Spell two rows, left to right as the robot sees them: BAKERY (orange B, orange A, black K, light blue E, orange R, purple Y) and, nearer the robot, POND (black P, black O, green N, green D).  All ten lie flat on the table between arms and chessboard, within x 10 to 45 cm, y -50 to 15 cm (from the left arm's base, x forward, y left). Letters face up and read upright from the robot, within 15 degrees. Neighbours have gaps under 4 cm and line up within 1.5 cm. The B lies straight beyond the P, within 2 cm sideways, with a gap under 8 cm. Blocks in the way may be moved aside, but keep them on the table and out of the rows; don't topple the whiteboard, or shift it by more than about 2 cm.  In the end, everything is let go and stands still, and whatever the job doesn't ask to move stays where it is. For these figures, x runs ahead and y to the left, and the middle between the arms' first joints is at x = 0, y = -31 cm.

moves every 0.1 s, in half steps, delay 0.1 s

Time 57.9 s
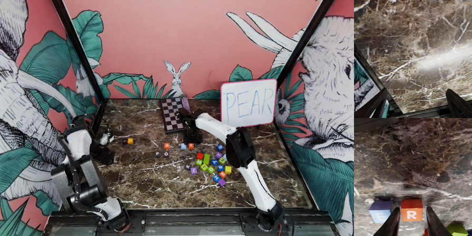C551 R524715374501600499600499501040 L415695341503600508594500466092

R508476494
R508458494
R506432493
R506416493
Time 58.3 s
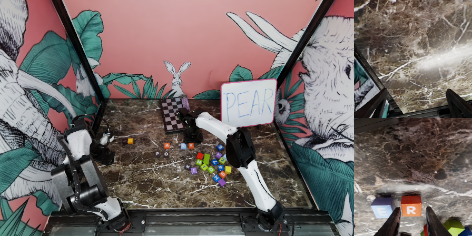C551 R524712374501600499600499501039 L415695341502600508594500466092

R505416470500480502500
R502424449498464501500
R498454407501428502509
R480460386510400511509
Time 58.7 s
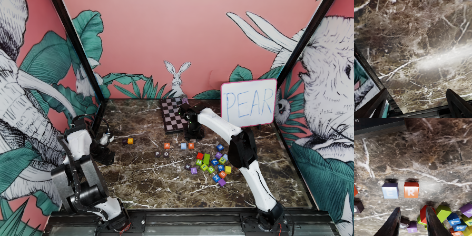C551 R525703372501600499600499508041 L415695341502600508594500466092

R461480371519378517505
R441496387526368527500
R440516415526382527500
R445526437525398525500
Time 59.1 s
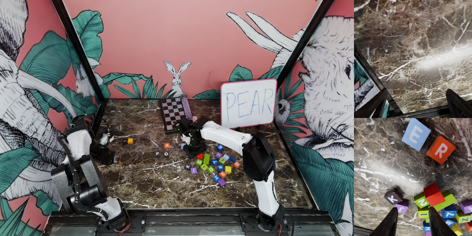C551 R524704349500600500580500559047 L415695341502600508594500466092

R452522470521428524500
R460514486518452521500
R467498502514472520500
R472490504510482517500
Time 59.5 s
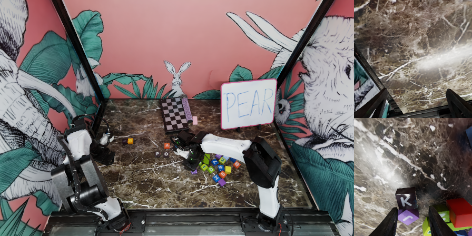C551 R521712342495600504556499583047 L415695341502600508594500466092

R477482501507488514500
R483480496505490512500
R485480492504492509500
R488480491502492509500
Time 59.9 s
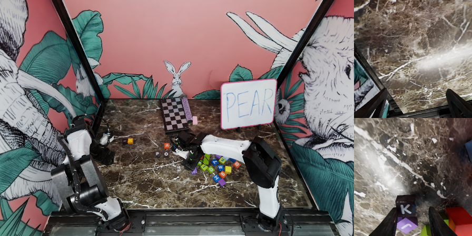C551 R520713344491599507553499585047 L415695341502600508594500466092

R488480491502492509500
R490480489500492508500
R490480491501494506500
R492484492501496506500
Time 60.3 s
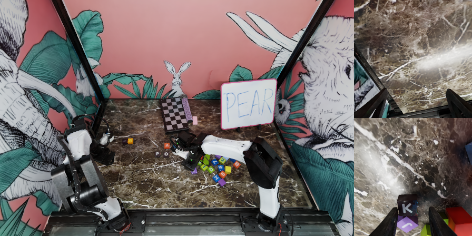C551 R519712343490599508551499586047 L415695341502600508594500466092

R495494495
hold
hold
hold
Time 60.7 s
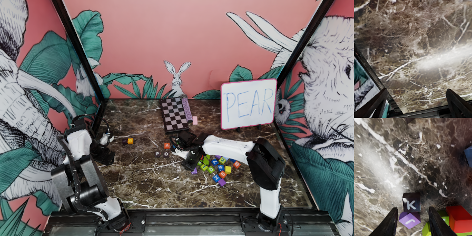C551 R518710342487599508550500587047 L415695341502600508594500466092

hold
R500508500
R499512498
R499522498
R499530498
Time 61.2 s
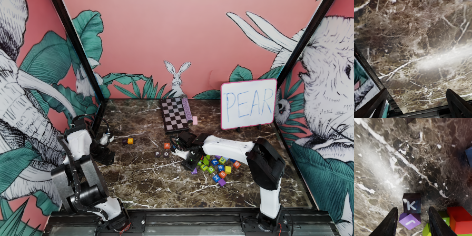C551 R518711342487599508550500587047 L415695341502600508594500466092

R499538498
R498546500
R498538500
R498532500
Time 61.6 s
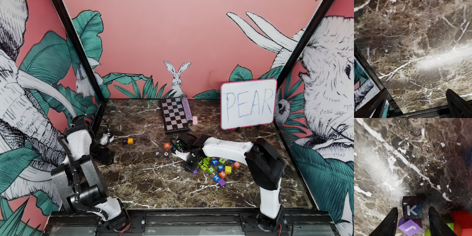C551 R518714342486599509550500587047 L415695341502600508594500466092

R498526500
R499524498
R501524496497502495500
R503512497497502495473
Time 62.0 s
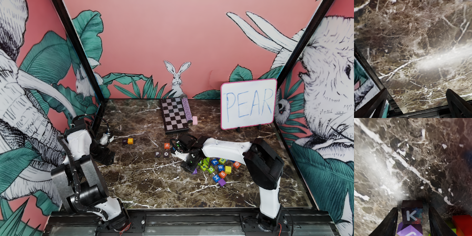C551 R518716342486599509550499587047 L415695341502600508594500466092

R502494499499502498473
R504490501499502496484
R504486501499502498491
R501468502499502498491
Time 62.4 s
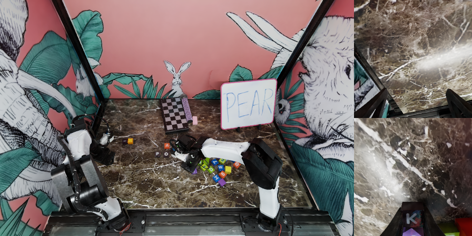C551 R518716342486599508550500587029 L415695341502600508594500466092

R500450502500502498491
R497424503
R500406502
R501398504502506500490
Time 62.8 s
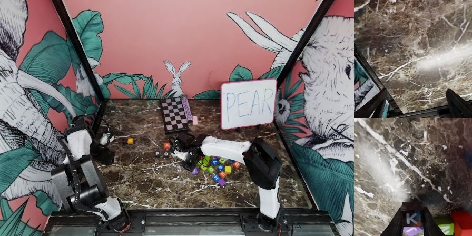C551 R517712342488599507549500587029 L415695341502600508594500466092

R502394507502508500490
R493420527502530500490
R486448548500552500490
R475480578498582500490
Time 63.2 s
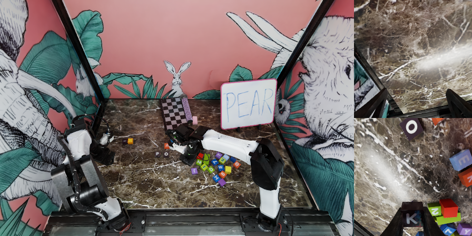C551 R514699345486599508554501584029 L415695341502600508594500466092

R470512600497606497490
R469538610497618497490
R474546615499626498490
R484544601502614500490
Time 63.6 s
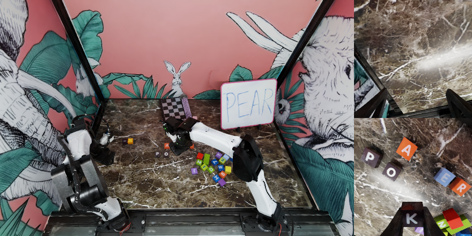C551 R503702359489599513585503552028 L415695341502600508594500466092

R491544586504600501490
R509538556503572497490
R517534539503550497490
R523524522501532494490
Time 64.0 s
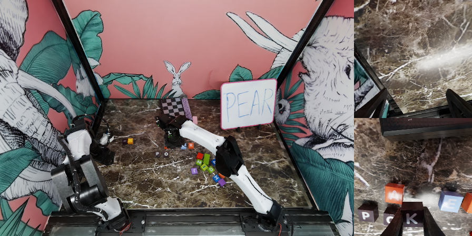C551 R498711370493598517599505513028 L415695341502600508594500466092

R522516518503520495490
R522512518503514495490
R522512518504510493490
R520508517503510495490
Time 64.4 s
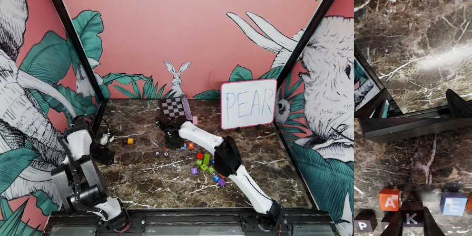C551 R498713370495598517600505505028 L415695341502600508594500466092

R520506519505508495490
R520506517503508495490
R520504517504508493490
R517500516503506495490
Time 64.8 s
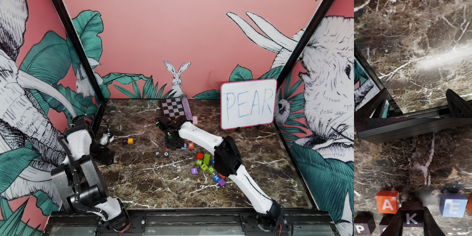C551 R499714371496598517600504503028 L415695341502600508594500466092

R512500511503504497490
R505496505
R502496500
R499496498
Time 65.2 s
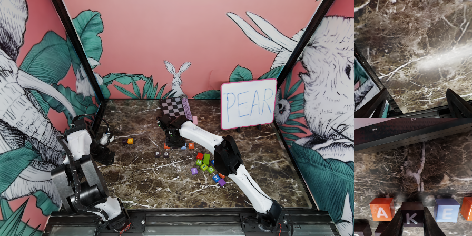C551 R501714373498598519600502501029 L415695341502600508594500466092

R499496498
R499496498
R498496500
R498496500
R498496500
R496496499
R496496499
R498496500
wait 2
R498502500
R500506500
R500508500
R500510498
R500510498
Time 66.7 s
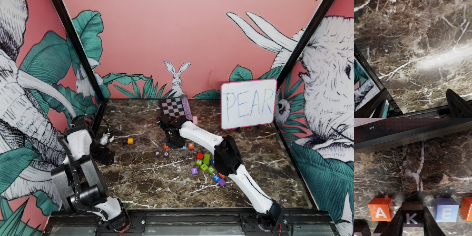C551 R501714373498598519600502501029 L415695341502600508594500466092

R500512498
R502510499500500500514
R500504498500500500511
R500498498500500500508
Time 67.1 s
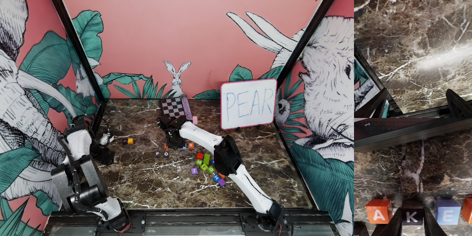C551 R501716373498598519600502501036 L415695341502600508594500466092

R501492496
R502474499
R502454499
R502428500505500505500
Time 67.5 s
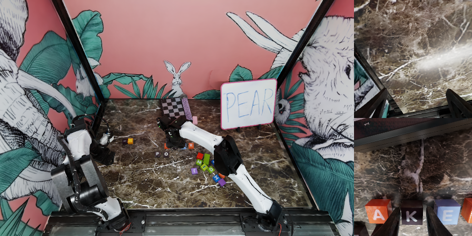C551 R501714373498598519600502501040 L415695341502600508594500466092

R502416499508498508500
R530416489503490503500
R549406485499482498500
R586424478492462490500
